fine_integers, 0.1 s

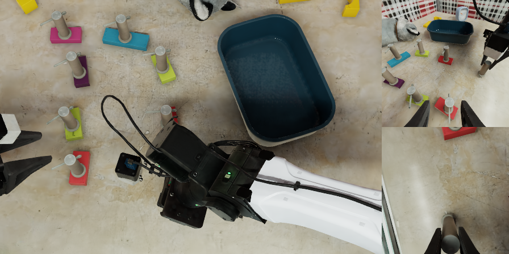R 180 40 67, 10 43 -90, 96 -26 -2, 20. L 231 235 154, 41 -81 -42, -89 -45 0, 37. Camera -2 0 853, 36 0 -93, 0 -100 0
17990,3963,6722,-22342,-16998,-4966,1979,23142,23466,15362,19182,-11876,12306,3689

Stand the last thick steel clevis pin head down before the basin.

18479,4711,6370,-22245,-16853,-5642,0,23141,23462,15360,19181,-11877,12304,3792
